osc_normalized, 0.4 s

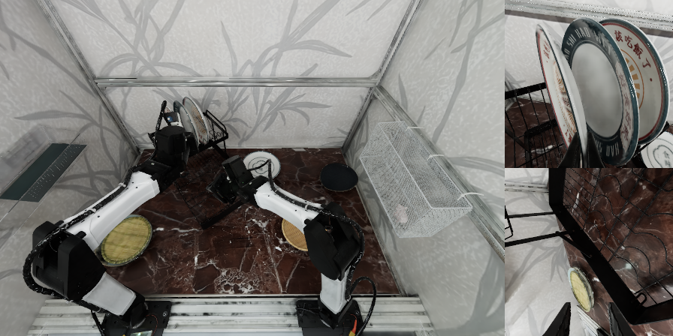R 366 88 166, 32 73 -61, -25 -55 -80, 36. L 502 182 315, 96 13 -27, 15 -99 8, 5. Camera -49 -60 795, 64 0 -77, 0 -100 0

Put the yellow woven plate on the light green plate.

[0.152, -0.293, 0.009, 0.045, -0.027, -0.068, 0.25, -0.003, -0.001, -0.022, 0.000, 0.000, 0.000, 1.00]
